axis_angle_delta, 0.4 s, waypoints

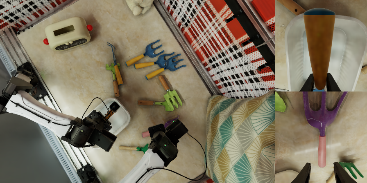R 405 -241 85, 2 -1 -100, -24 -97 0, 38. L 233 -61 108, 16 3 -99, 24 -97 1, 18. Camera 401 -72 892, 3 5 -100, 85 -52 0

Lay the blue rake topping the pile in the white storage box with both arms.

right position: 0.1 0.0 -0.1; rotation: 0.16 0.60 0.78 0.3; gripper: 3.8
left position: -0.1 0.1 -1.9; rotation: 0.42 0.83 -0.37 0.4; gripper: 0.0
